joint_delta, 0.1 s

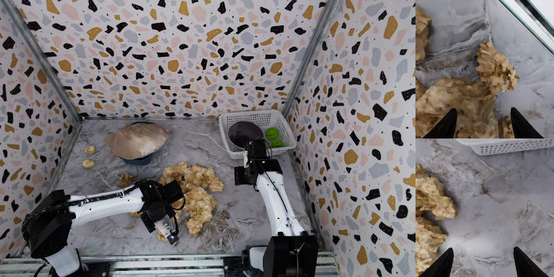R joints 0 73 61 -55 0 0, 287 -306 165, 38 -1 -92, -1 -100 1, 66. L joints -60 101 70 -57 0 84, 161 28 68, 1 -2 -100, -59 81 -2, 61. Camera -130 -106 930, 63 -6 -78, -5 -100 4

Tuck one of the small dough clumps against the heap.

R500500500500500500499 L666416454448566539506
